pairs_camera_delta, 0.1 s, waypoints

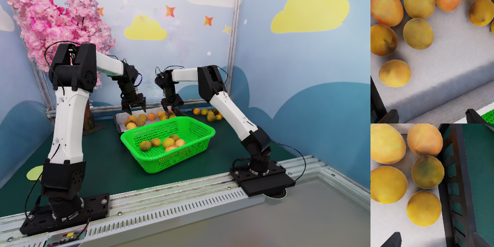R -71 -81 1009, 7 58 81, 92 -36 18, 67. L -247 -62 871, 10 65 76, 98 -19 3, 71. Camera 432, 0 -91 -40

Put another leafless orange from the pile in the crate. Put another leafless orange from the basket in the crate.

R: position x=+57 y=-18 z=-18 rotation rx=+1.7 ry=+11.9 rz=+10.1 grip=+1 | L: position x=+24 y=+13 z=-58 rotation rx=-6.6 ry=-0.3 rz=-2.1 grip=+1
